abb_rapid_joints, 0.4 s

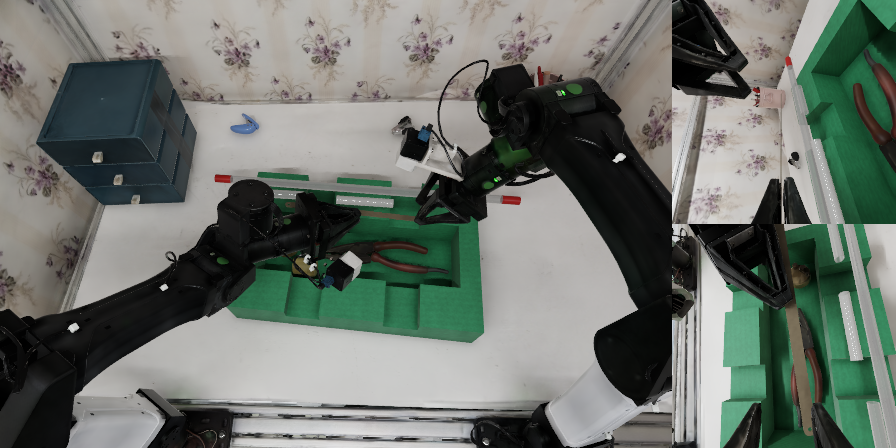R joints 14 105 102 -81 -39 -60, 314 -110 217, -7 63 -77, 97 -15 -21, 34. L joints -33 86 44 23 31 88, 317 -1 187, 42 -86 -28, -30 16 -94, 1. Camera 5 -5 748, 47 5 -88, 2 -100 -4
T_ROB_R: MoveAbsJ [13.9,105.2,102.2,-81.2,-38.5,-59.5], vmax, fine, tool0;
T_ROB_R: g_MoveTo 34.0;
T_ROB_L: MoveAbsJ [-32.9,86.4,44.3,23.4,30.7,87.9], vmax, fine, tool0;
T_ROB_L: g_MoveTo 1.2;

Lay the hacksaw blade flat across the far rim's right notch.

T_ROB_R: MoveAbsJ [16.5,107.2,100.6,-77.0,-40.9,-56.6], vmax, fine, tool0;
T_ROB_L: MoveAbsJ [-33.1,89.3,45.4,23.5,35.4,92.2], vmax, fine, tool0;
T_ROB_L: g_MoveTo 0.0;
